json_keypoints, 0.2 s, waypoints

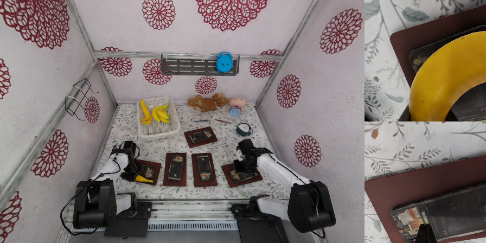R 197 -266 50, 11 2 -99, 2 -100 -2, 0. L 157 314 35, -3 -1 -100, 92 -40 -2, 31. Camera -135 67 876, 64 -1 -77, 1 -100 2
{"right": {"points": [183.9, -268.0, 169.0, 196.4, -255.7, 49.9, 196.7, -275.7, 49.6]}, "left": {"points": [159.9, 315.4, 154.7, 180.3, 303.5, 34.2, 133.1, 324.1, 35.2]}}

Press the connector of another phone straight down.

{"right": {"points": [186.7, -267.1, 167.5, 198.4, -254.9, 48.3, 198.7, -274.9, 48.0]}, "left": {"points": [158.4, 315.7, 161.9, 170.6, 311.1, 42.1, 152.2, 319.0, 41.7]}}
